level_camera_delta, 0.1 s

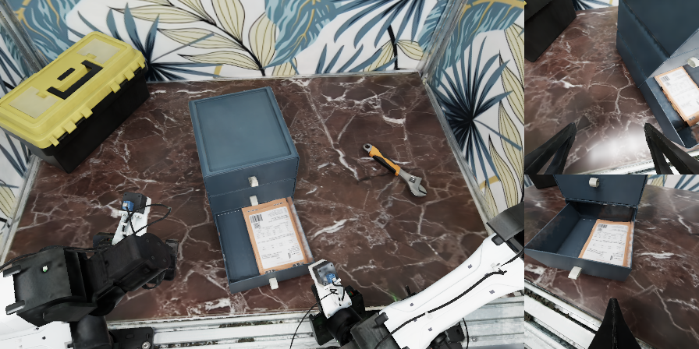R 107 717 198, -35 59 73, 90 -1 44, 0. L -209 627 263, 7 71 70, 99 1 -11, 88. Camera 777, 0 83 55, 100 0 0

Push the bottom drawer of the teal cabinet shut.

R483501499506499513500 L500500500500500500501
